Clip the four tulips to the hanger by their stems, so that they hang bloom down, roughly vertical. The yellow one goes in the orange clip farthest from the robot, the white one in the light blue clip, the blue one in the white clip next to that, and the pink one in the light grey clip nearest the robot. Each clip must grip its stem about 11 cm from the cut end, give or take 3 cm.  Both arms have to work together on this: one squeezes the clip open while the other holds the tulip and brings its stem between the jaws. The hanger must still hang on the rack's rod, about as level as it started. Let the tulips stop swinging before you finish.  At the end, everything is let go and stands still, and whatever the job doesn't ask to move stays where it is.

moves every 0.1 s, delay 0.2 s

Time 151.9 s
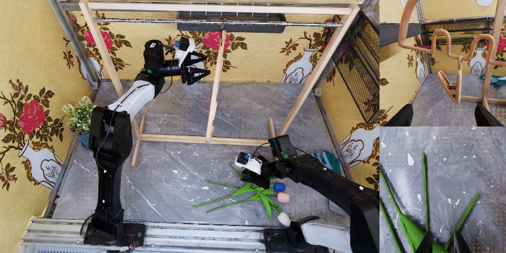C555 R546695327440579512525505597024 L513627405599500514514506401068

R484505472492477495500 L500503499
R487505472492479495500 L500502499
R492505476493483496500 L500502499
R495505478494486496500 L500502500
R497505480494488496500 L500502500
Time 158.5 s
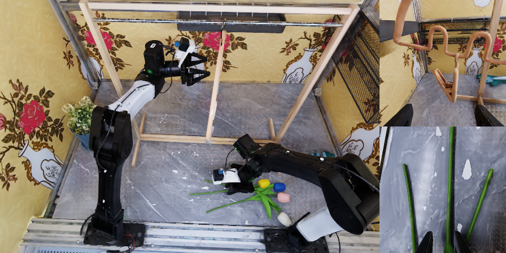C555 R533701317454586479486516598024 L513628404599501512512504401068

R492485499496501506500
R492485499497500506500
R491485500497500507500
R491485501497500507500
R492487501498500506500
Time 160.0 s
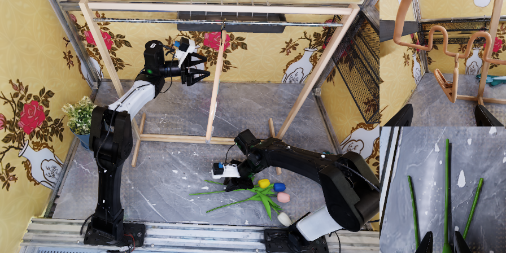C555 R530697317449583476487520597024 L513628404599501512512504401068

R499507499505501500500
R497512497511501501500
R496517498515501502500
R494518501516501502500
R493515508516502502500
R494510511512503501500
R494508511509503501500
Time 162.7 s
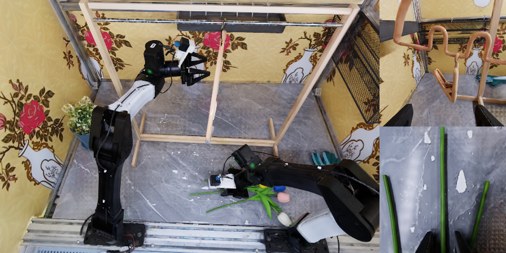C555 R528706317447585494489501599024 L513628404599501512512504401068

R501501500500500499493
hold
hold
hold
hold
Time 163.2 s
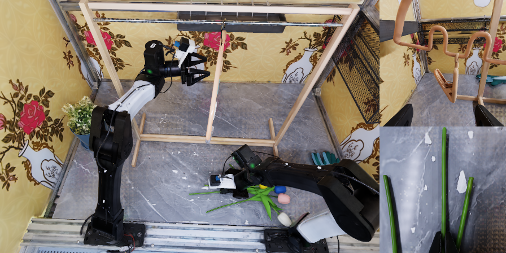C555 R528706316447584493489501599004 L513628404599501512512504401068

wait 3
R501489500500500498497
R501478501501500497497
R500466509503502497497
R498454518506503500497
R497456521507504502497
R499462527508505506497
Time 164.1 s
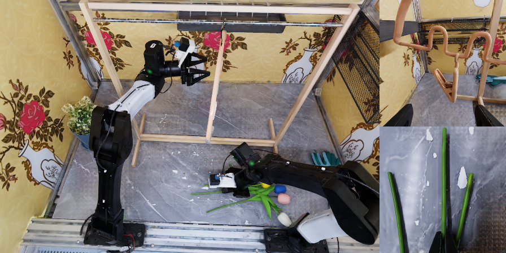C555 R528701318452587495490501600004 L513628404599501512512504401068

R502468532508507510497
R501469536509507512497
R497464540512506516497 L502499499500503500500
R491458544515504519497 L504498499500506500500
R489456545517503521497 L505497499500507500500
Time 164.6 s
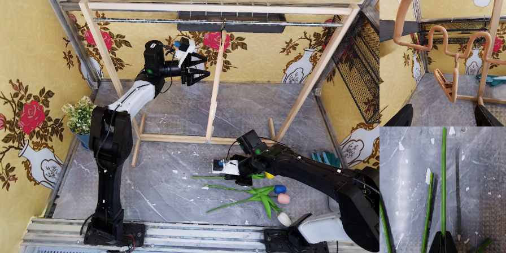C555 R532694329449586506502494600004 L513628404599501512512504401068

R488453546518502521497 L507498500500510500500
R489452547518502522497 L509505500498513501500
R489451548518502521497 L510509501496514502500
R490452549519501521497 L510510500495515502500
R491454549518501521497 L510510498495515502500
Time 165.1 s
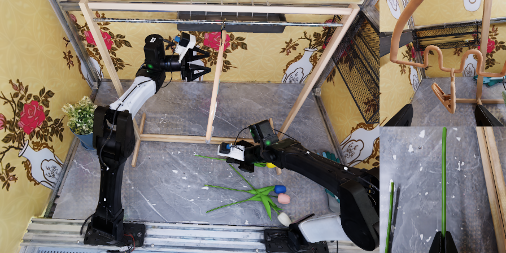C555 R533687342439576521513483598004 L514623404600499503504509401068

R493454549518502521497 L509508497495514502500
R492459537515500517497 L507510497494511502500
R492458538515500517497 L511511496493508502500
R493457541516501518497 L516512497493506502500
R495456548517502519497 L522511497494505501500
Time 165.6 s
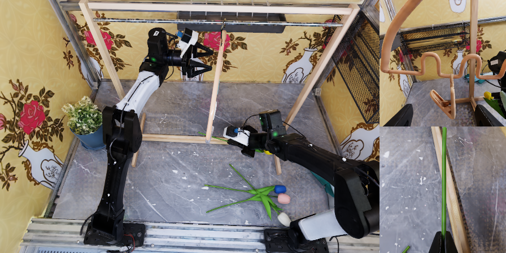C555 R534680358430563535522473593004 L516622404600500490490511401068

R496460537515501516497 L520512497495504501500
R495457538516501517497 L519513498494503501500
R495456541517501518497 L517512500495502501500
R496456547518503519497 L516511502496501501500
R496457551519503520497 L514512502496501501500
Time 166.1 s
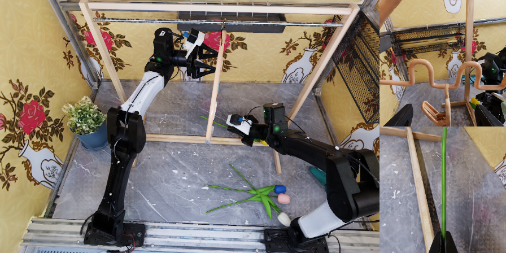C555 R534676371425549545532467589004 L521622402599500486486509401068

R495454551521503521497 L511512502496501501500
R495454545521502520497 L508512503496500501500
R495452543522503521497 L506512504496500501500
R495450542523503522497 L506511504496500501500
R494449541524503522497 L506511504496500501500
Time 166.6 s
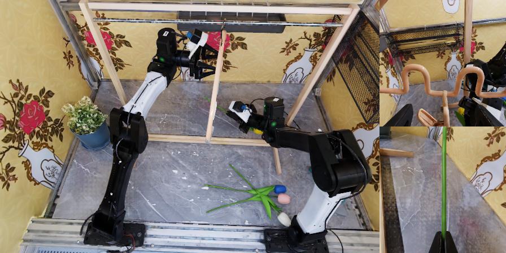C555 R534674390423528557547464581004 L523622401599500484484509402068

R495449538524503521497 L506510504496500501500
R493442528522502519497 L504507502497500501500
R490438519520502516497 L502502500
R493443511516501512497
R490448504513500510497 L499497500
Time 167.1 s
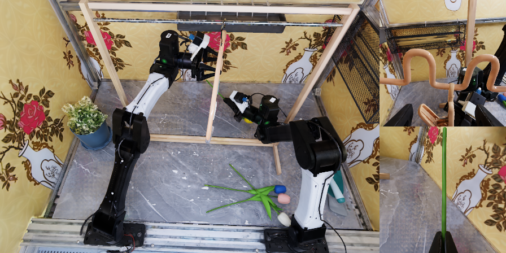C555 R531669403422506563557463573004 L525626402599500484484505401068

R491457501509500508497 L499497500
R492461500508500507497 L499497499
R495464500508500505497
R496462500508500505497
R497462500508500505497
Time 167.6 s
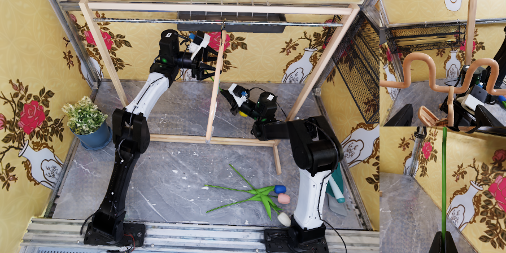C555 R528660404423496563560463571004 L525625402599500484484505401068

R496460499508500505497
R497461498508500504497
R498463498508500504497 L500501500500500500483
R500464498508500504497 L499500500500500500483
R501463498509500504497 L499498500501500500491
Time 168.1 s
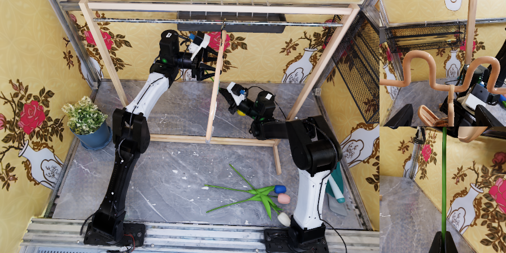C555 R526659405423495564561464571004 L525625402599500484484504401064

R501463498509500504497
R501463498509500503497
R501465498509500503497
R501473498507499503497 L500500500500500500486
R501486499504499502497 L500502500500500500486
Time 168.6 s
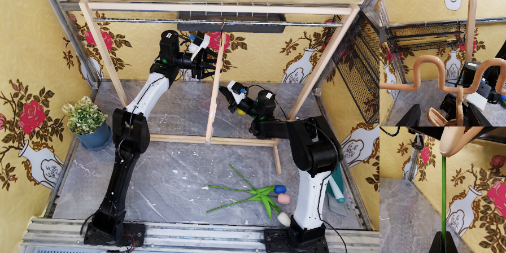C555 R526655405423493564561464570004 L525626402599500484484505401051

L500504500500500500482
R500504500 L500506500500500500488
R500505500 L500504500499500500480
R500505500 L500504500498499500487
R500505500 L500504501497499501492
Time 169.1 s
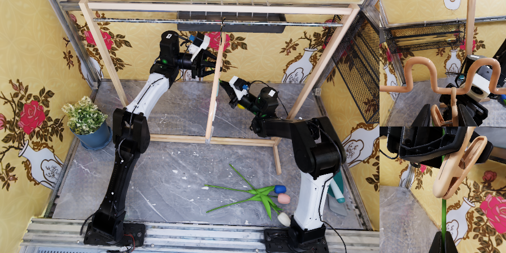C555 R526649405423487563562461568004 L525626402599500484484507402027

R500505500 L500505501497499501500
R500505500 L500504502497499501500
R500505500 L500505502497499501500
R499504500 L500505502497499501507
R500504501 L500505502
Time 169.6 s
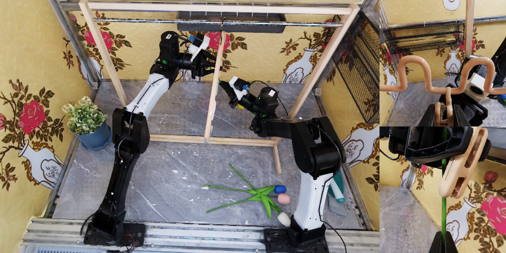C555 R526649404423487562561461569004 L525626402599500483483507402019

R500504501 L500504502
R500504501 L500504502
R500504501 L500504502
R500504501 L500503502
R500504501 L500503502
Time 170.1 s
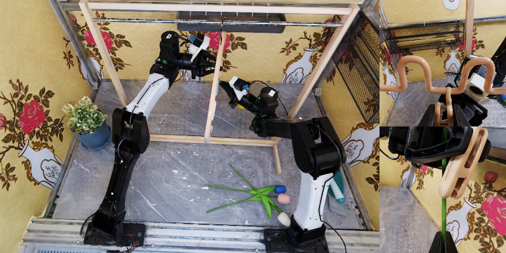C555 R526649404423487562561461569004 L525626402599500483483507402019

R500504501 L501503502
R500504501 L500502502
R500503500 L500502502
L500502502
L500502502
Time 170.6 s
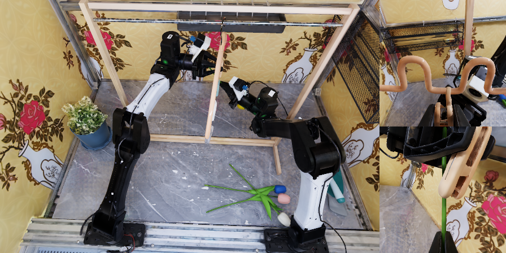C555 R525650404423488562561461569004 L526626401598500483483506402019

L500502502
L500502502
L500502502
L500502502
L500502502
R501500495 L500502502
R502500491499501500497 L500502502
R504497491 L500502502
R505487494 L500502501
R504476496504502501497 L500502501
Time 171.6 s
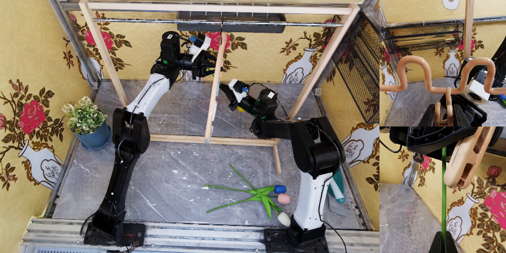C555 R526654403422491563561463570004 L526626401599500483483506402019

R503472496504501501497 L500502501
R502473496503501501497 L500502502
R502476497 L500502501
R501477498
R502477498 L500502501
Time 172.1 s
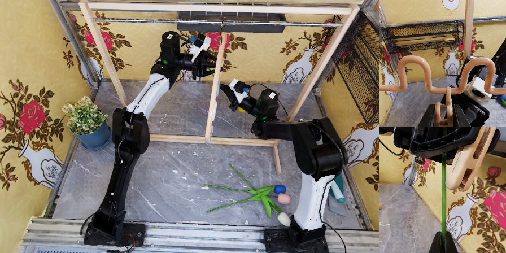C555 R526651402423490563561463570004 L526626401599500483483506402019

R502475498 L500502501
R502473498503501501497 L500501501
R501472499503501501497
R501472499504501501497
R501474500504501501497
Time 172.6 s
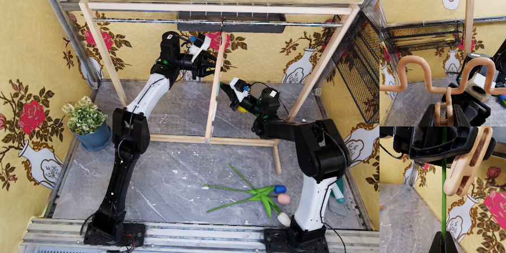C555 R526649402423492563561464570004 L526626401599500483483506402019

R502475500504501501497
R502476499504501501497 L500502501
R501475499504501501497
R501475499505501501497
R501477499505501501497
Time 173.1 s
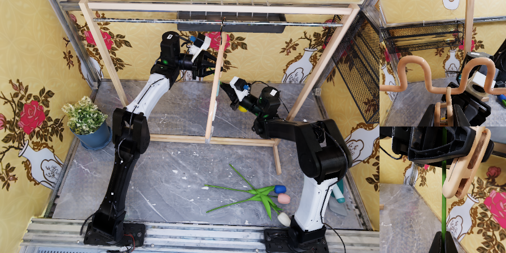C555 R526649402423492563561464571004 L526626401599500483483506402019

R501486500503501501497
R501497501
R500503501 L500502501
R500504501
R500504501
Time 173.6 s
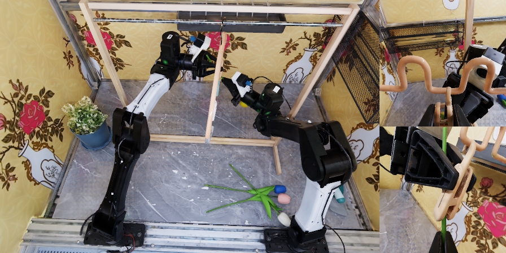C555 R527642402423488563562462568004 L526626401599500483483506402019

R500503501
R500503500
R500503500
R500503500
R500503500
R499503500
R499503499493498504497 L500503501
R498503498487496509497 L500505501
R497503496481494513497 L500505501500500500514
R496503495478492515497 L500505501
R496504496483493511497 L500503499501501500507
R497505497488496507497 L499494492505505499500
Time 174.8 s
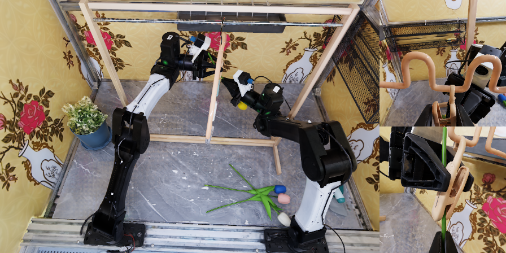C555 R526642401422488562563476574004 L526629404599501488488501401032

R497506497492497503497 L499488491507505498535
R498507498494497502497 L499487491508505498535
R498507498495497501497 L499487491508505498518
R498507498496498500497 L499488492507505498500
R498507498496498500497 L499488492506504498500
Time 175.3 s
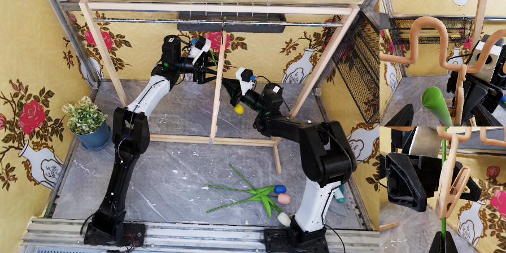C555 R526642401422489561563486577004 L526631404599502488488499401067

R498506499497498500497 L499490494505503498500
R498507499496498500497 L500494496502502499500
R498506499497498500497 L500496498
R499506499497499500497 L500498499
R500505500
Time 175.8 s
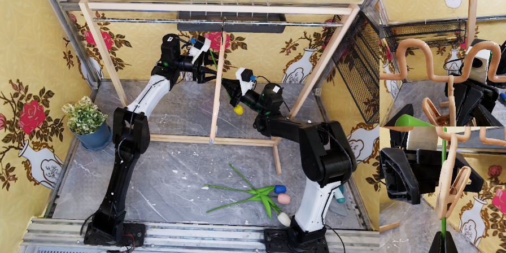C555 R526642400421489561562487578004 L526629402599500484484506401067

R500505501
R500505501
R500505501
R500505501
R500504501
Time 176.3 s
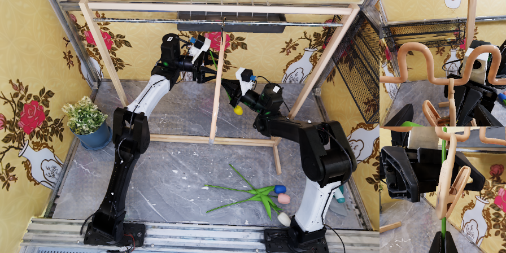C555 R525642400421489560561488578004 L526628402599500484484505401067

R500504501
R500504501
R501504501
R501504501
R500504501499500499514 L485498501
R500504501499500499510 L470495501
R500503501499500500506 L470495502
R500496499503500501522 L462491499501494500500
R500491498505500501523 L460483494504490499500
R500490498505500501512 L462480490506489499500
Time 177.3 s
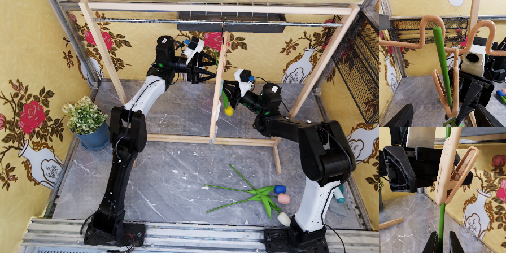C555 R525646401421494560561492579019 L519632405599501486486500401067

R508494491504500500488 L479487486508487500500
R516497485502501500488 L498502483507486501500
R520499480501500499493 L511516480504486502500
R521495472499501497500 L511513477504486502500
R517492466498500495500 L506505475505485501500
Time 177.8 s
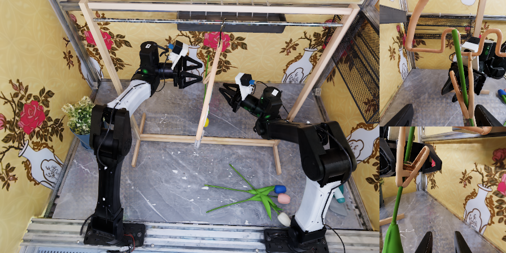C555 R527650399421496562562494578025 L508635401600503500500496400067

R513498462495500493500 L499493474507484501500
R512507462492500492500 L494475474510489499500
R512517463489500491500 L494463472511495497500
R513523463487501490500 L494461470510500497500
R514524463487501490500 L495466472508503497500
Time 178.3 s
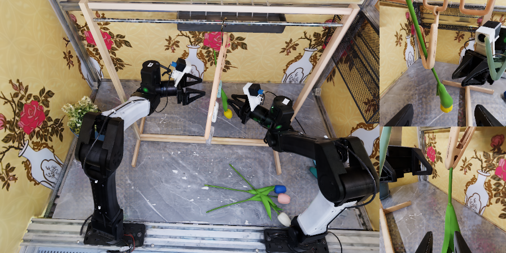C555 R534654384423508563563498577024 L508639391598506516517495402067

R516524463487502490500 L496471474505504497500
R516524463487502490500 L497474474504505497500
R512517474490502492500 L498482478502505498500
R512518473490501492500 L499487484502504499500
R513521470489501491500 L500491488502503499500
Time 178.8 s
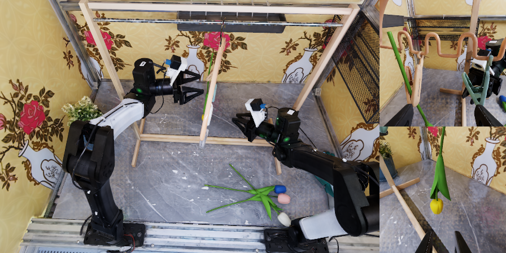C555 R539662371426525562565504576024 L507630384599502515515499401067

R516526463488502491500 L500493490502502499500
R512518471491501493500 L500493491
R512519471491501493500 L500493491502502500500
R513520470490501492500 L500493492
R516524463488501491500 L500494494
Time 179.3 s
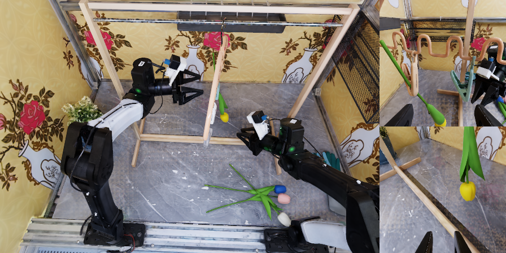C555 R543671360431541560568509572024 L507629382599501513513499401067

R512517471491501493500 L500498497
R513519470490501493500 L500503499
R514522467489501493500 L500505501
R516526461488501492500 L500504501
R512519470491500493500 L500502501
